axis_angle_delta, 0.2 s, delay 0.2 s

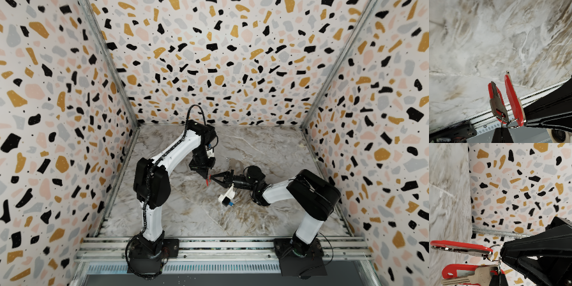R 253 59 160, 21 98 -5, -10 7 99, 2. L 253 94 172, -27 -18 -95, -25 -94 25, 2. Camera -144 77 874, 64 -3 -76, -1 -100 3

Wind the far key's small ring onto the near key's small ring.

right position: 0.3 -0.2 0.1; rotation: 0.01 0.01 -1.00 1.2; gripper: 0.0
left position: 0.2 -0.1 0.1; rotation: -0.44 -0.86 0.26 0.5; gripper: 0.0
